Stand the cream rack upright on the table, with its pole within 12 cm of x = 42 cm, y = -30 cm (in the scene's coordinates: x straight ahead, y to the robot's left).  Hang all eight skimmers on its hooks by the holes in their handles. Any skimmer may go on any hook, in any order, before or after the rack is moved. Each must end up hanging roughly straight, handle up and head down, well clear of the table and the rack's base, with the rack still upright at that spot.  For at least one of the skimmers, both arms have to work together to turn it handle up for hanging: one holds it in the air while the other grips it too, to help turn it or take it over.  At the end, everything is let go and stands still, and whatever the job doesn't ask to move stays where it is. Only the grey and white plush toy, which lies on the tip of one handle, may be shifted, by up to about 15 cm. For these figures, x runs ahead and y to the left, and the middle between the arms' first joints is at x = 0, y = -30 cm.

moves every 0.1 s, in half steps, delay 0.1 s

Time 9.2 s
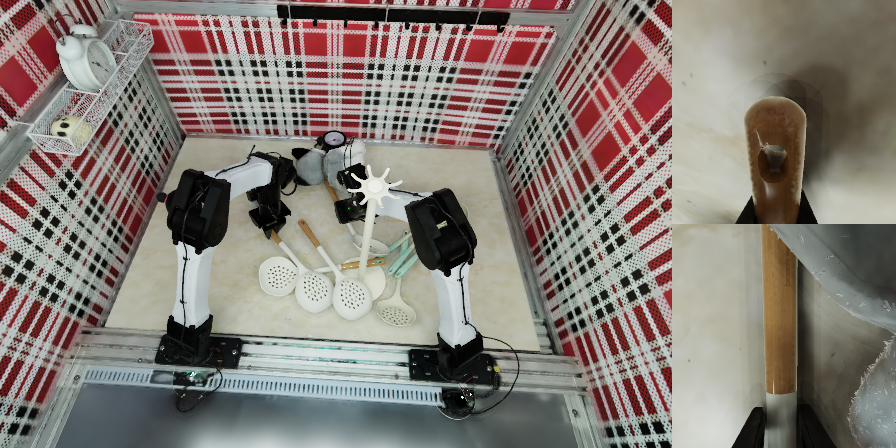C556 R509721405467586539589516542020 L458716386491598481580518557020

R543476457483478489481 L509366487524532504490
R557466448479474485490 L509364485530538506490
R567458444477468483490 L507372482533542508490
R569450446477466483490 L505380482535544510490
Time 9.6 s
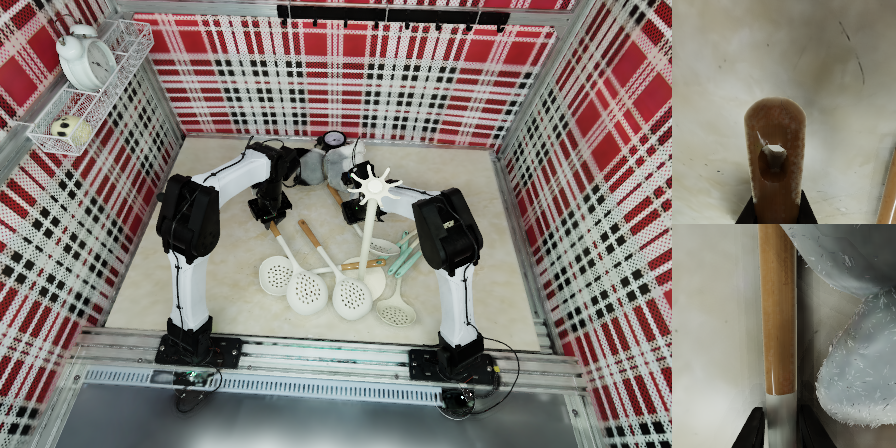C556 R517720402467590529586516548021 L461701384488599496588513545020

R543428455483472487490 L499392478533544512490
R516408463489478491490 L497404476533544516490
R500394440486478493490 L500406476535542516490
R495384420484476495490 L507404478539542514490
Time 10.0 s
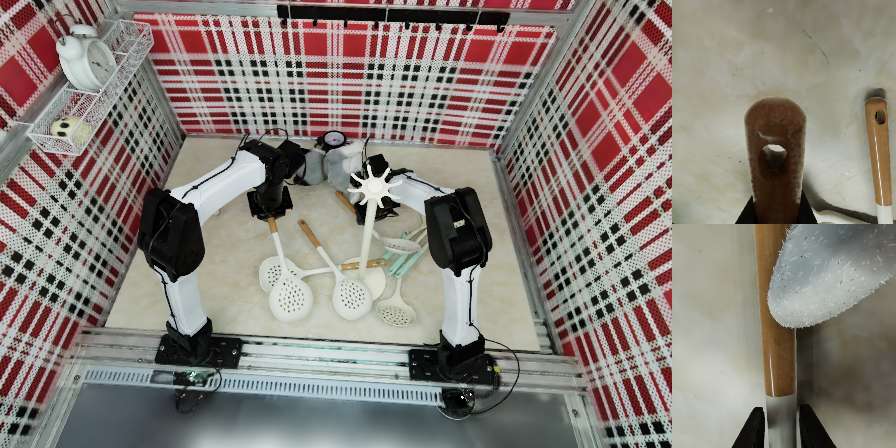C556 R524716395472595514583517553020 L462689380483598513595513527020

R492400406484472499490 L513404481541536509490
R488420403484472501490 L515408483540532505490
R488442407484472503490 L515416485538528504490
R515448427486486503490 L523414481540528501490
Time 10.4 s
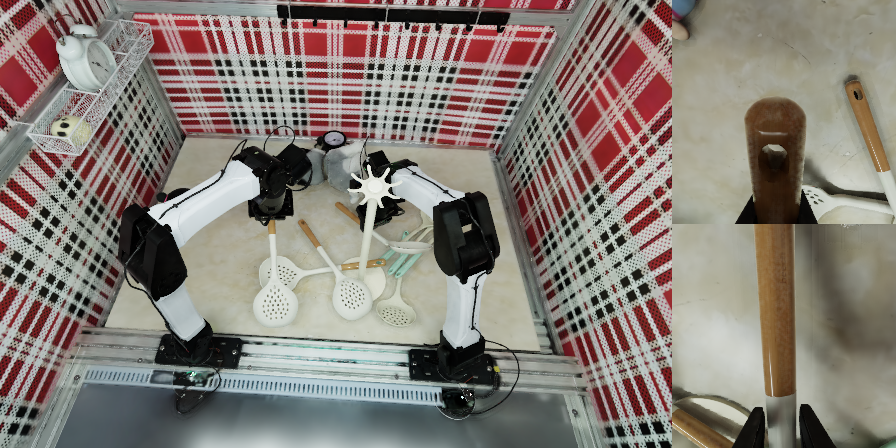C556 R526709379475597496578523558020 L465679375483593532598514510020

R543440449488498505490 L530406474542528499490
R539434476497502508490 L527416478538522498490
R543424515511510509490 L527416476538518494490
R540422538519512509490 L526418474536516492490
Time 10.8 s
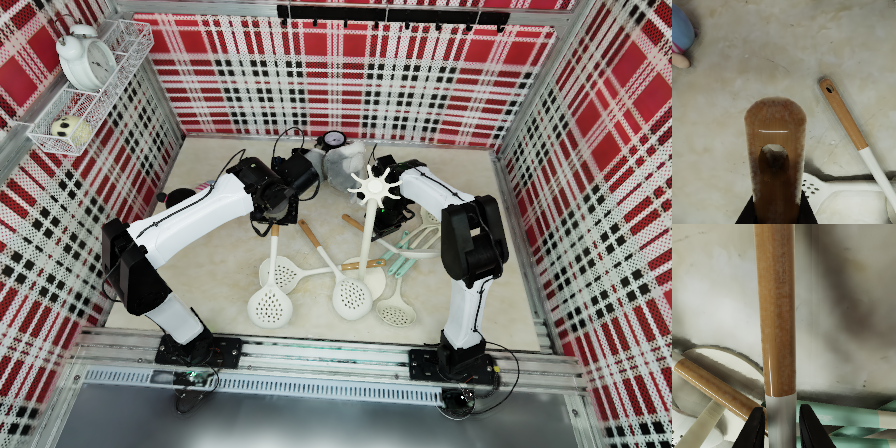C556 R534705376474596491581526552020 L471671369489588546599513499020

R537420554523516509490 L532416470537516490490
R540410568529518508490 L540410463537518484490
R543406573533520508490 L540408459539516480490
R542406569533520508490 L538410460537514478490
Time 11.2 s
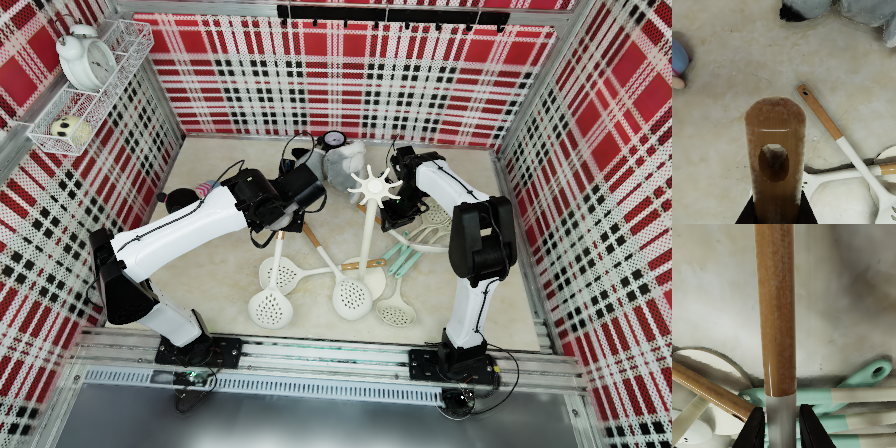C556 R541701383473596498586525544020 L477664363497582557599511488020

R546406565534522504490 L539412457537514476490
R550402565536522504490 L539412457537512476490
R548402563536520502490 L537414458537512476490
R546404557536516498490 L539412455537512476490
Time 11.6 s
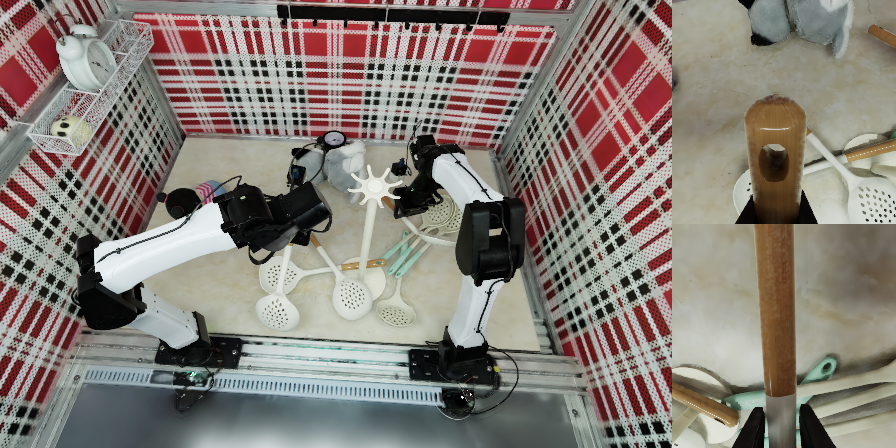C556 R551695391472596509591524533020 L486656353511574567597508476020

R539408554536514494490 L539410453536512474490
R535412548536510494490 L537408456534512472490
R522418539534506494490 L539406451534514470490
R514424533530504496490 L537402450534512470490
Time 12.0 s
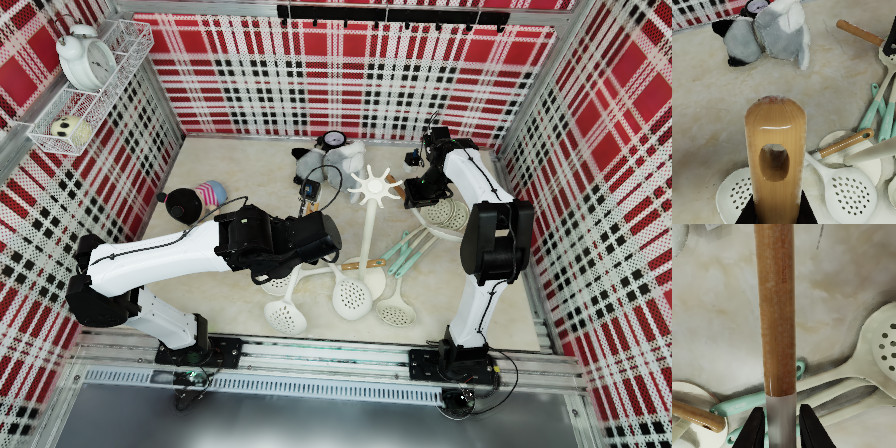C556 R556693394475596515594520529020 L494651343522564573593509465020

R504428528528500496490 L539400445534514468490
R500432526526500498490 L539398445532514468490
R500432526526500498490 L539400447532512468490
R500432526526498498490 L535404450530510468490
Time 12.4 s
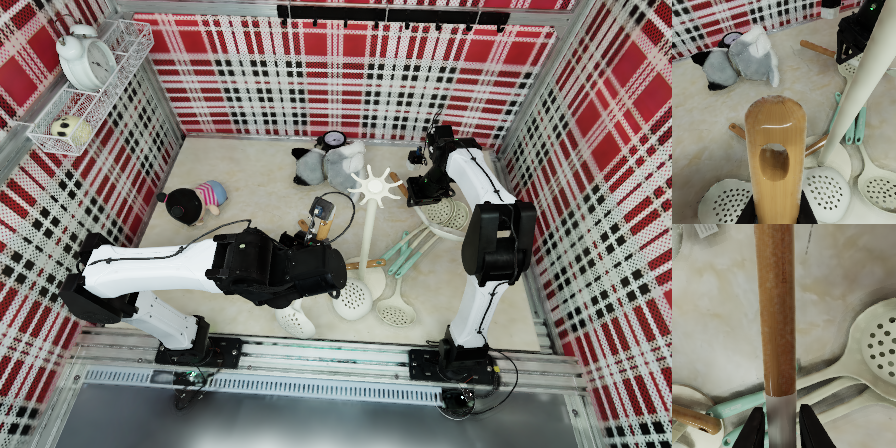C556 R557690395475595518594519529020 L501644332535553577589508454020

R500438524524498499490 L526418466524506472490
R499458516516498499490 L527426478520506475490
R499486508506498498490 L527428486518506475490
R498508502 L527430486518508475490
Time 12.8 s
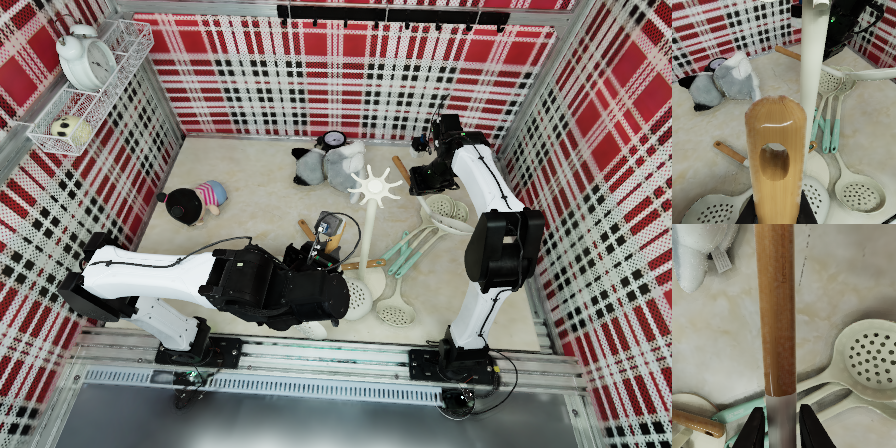C556 R557682398476593528594515530020 L505640328542546579586507450020

R500514500 L525436486517508477490
R500512500 L515446491513504481490
R498512500 L506450504511500483490
R498512500 L503452512509498483490
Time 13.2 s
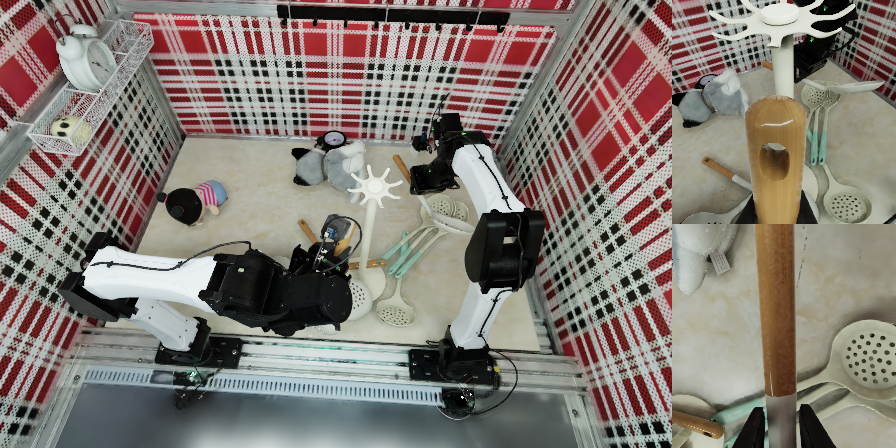C556 R557682398476593528594515530020 L509637326547540579584506446020

R498512500 L501456516507498484490
R498512500 L499458518507498484490
R498508500 L497458522505498484490
R498504498 L497456518505500484490
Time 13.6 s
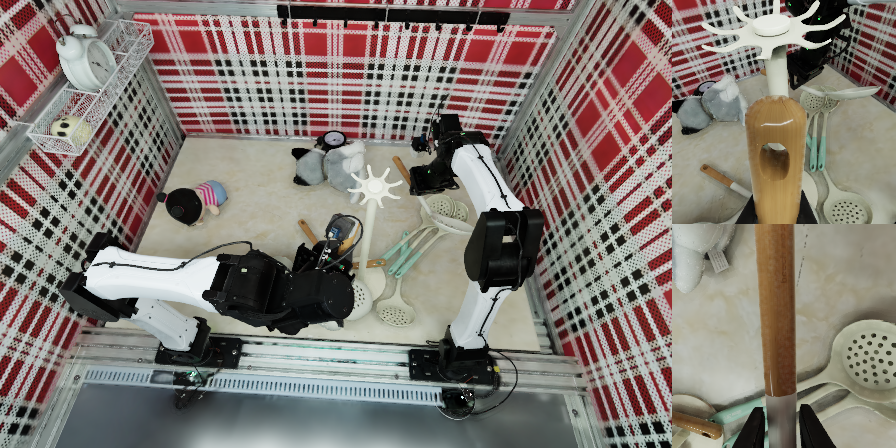C556 R557684398476593527594515530020 L511638329547538580584509447020

L495454510503500482490
L492454504501500482490
L490454503499500482490
L490454503499500482490
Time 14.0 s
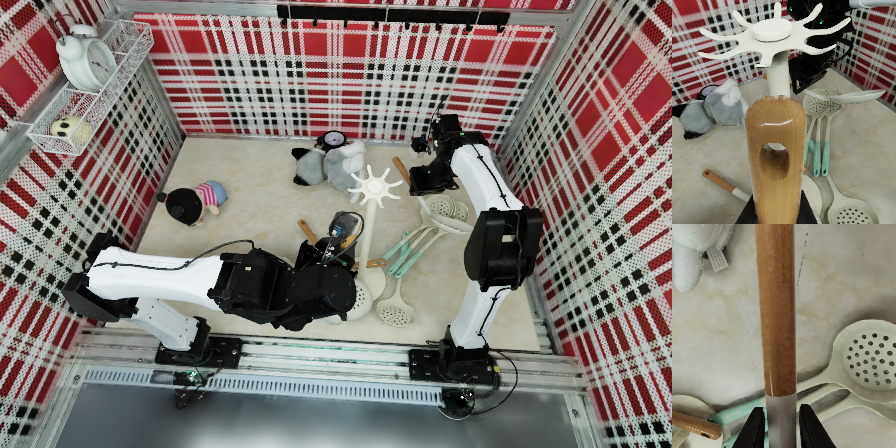C556 R557684398476593527594515530020 L511637329547537580584509447020

L490454503499500482490
L490456501499500482490
L492464500499500486490
L498476500499500490490
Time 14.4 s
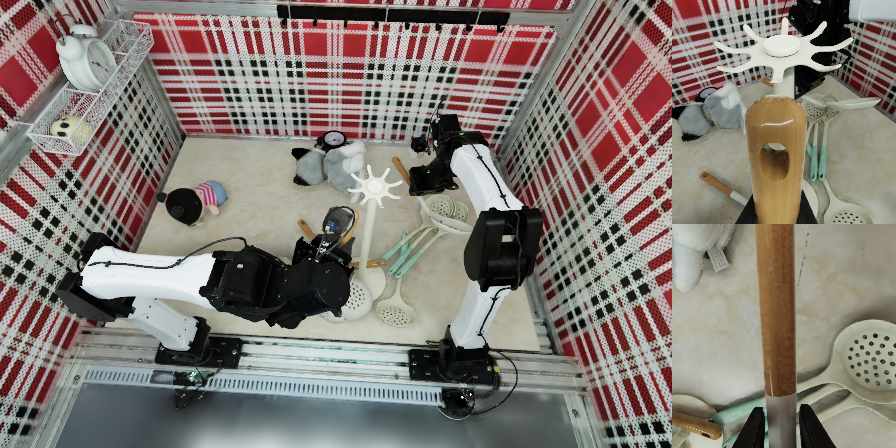C556 R557684398476593527594515530020 L510633330549535580585504447020

L502488500
hold
hold
hold
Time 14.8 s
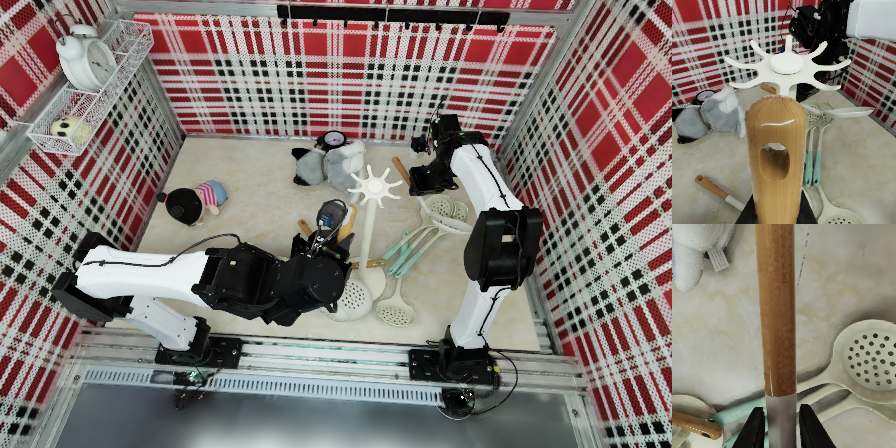C556 R557684398476593527594515530020 L510631330550533580585501447020

L504502508500498502490
L509500515500494502490
L513500521500492502490
L519506523500492504490
L519516521500492508490
L519520519500494508490
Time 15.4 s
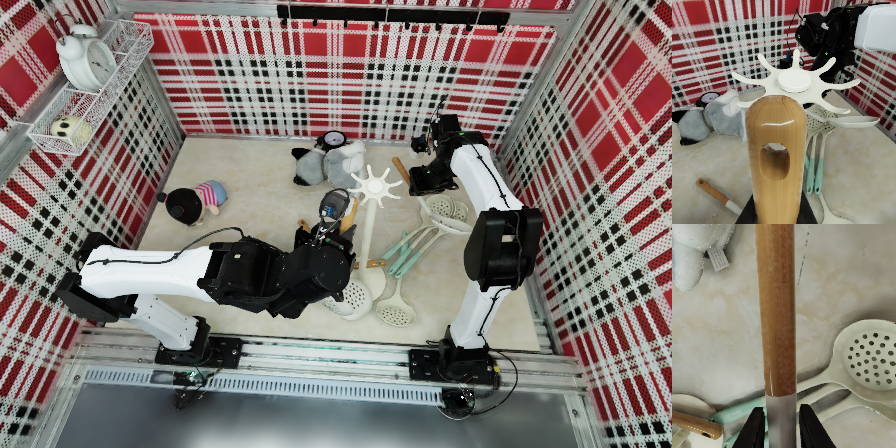C556 R557684398476594526594515530020 L511630334546533582587501451020

L515518511500496506490
L513516509500496506490
L515514511500496506490
L513514511500496506490
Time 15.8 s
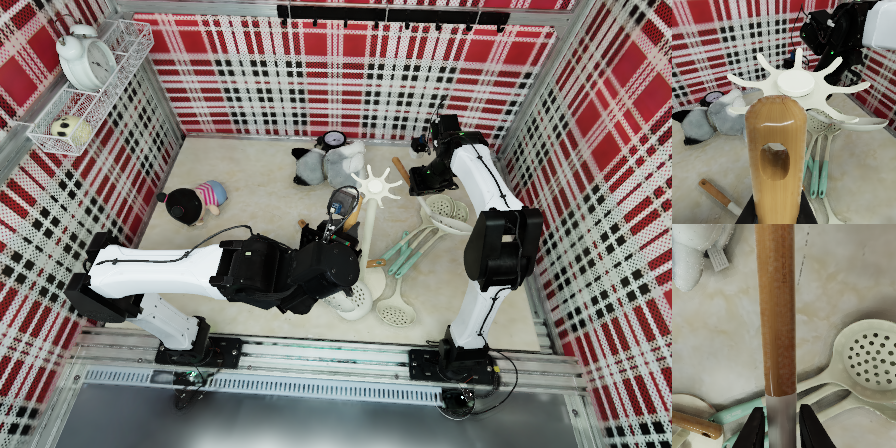C556 R557684398476594526594515530020 L513630335544533583588502452020

L513518513500496506490
L513518511500496506490
L513516509500496506490
L512514505
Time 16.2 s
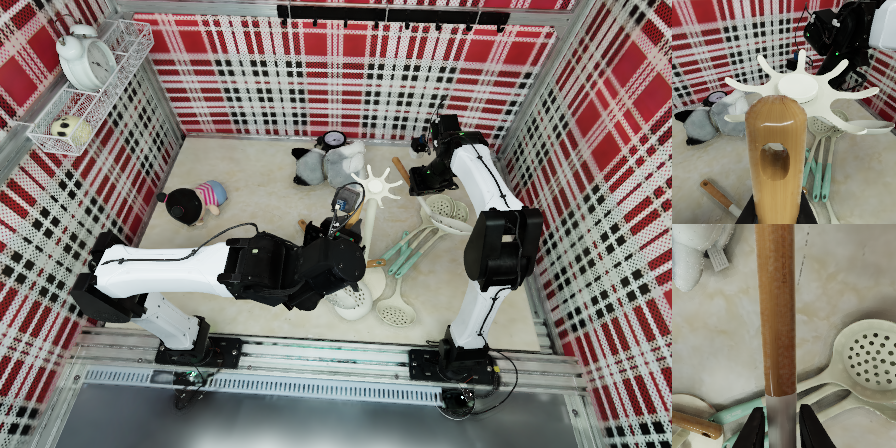C556 R557684398476594526594515530020 L514631337542534584589503454020

L508512501
L504512502
L504512502
L504512502
L504512502
